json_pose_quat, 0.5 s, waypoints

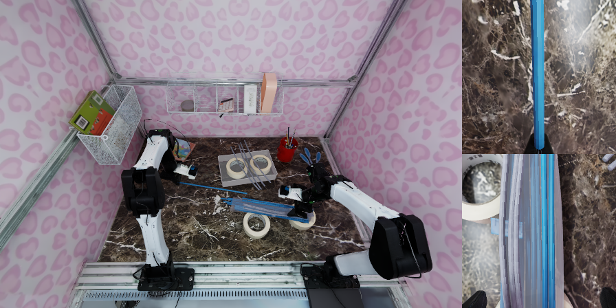R 257 -191 97, 10 48 -87, 98 -18 2, 89. L 353 303 125, -23 -14 -96, -96 19 20, 2. Camera -104 70 871, 64 -1 -77, -1 -100 0
{"right": {"position": [0.257, -0.191, 0.097], "rotation": [0.155, -0.742, -0.621, -0.199], "gripper": 0.089}, "left": {"position": [0.353, 0.303, 0.125], "rotation": [0.133, 0.636, -0.759, -0.023], "gripper": 0.002}}

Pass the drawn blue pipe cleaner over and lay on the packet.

{"right": {"position": [0.285, -0.196, 0.114], "rotation": [0.168, -0.740, -0.621, -0.194], "gripper": 0.090}, "left": {"position": [0.372, 0.233, 0.121], "rotation": [0.070, 0.655, -0.751, 0.042], "gripper": 0.000}}
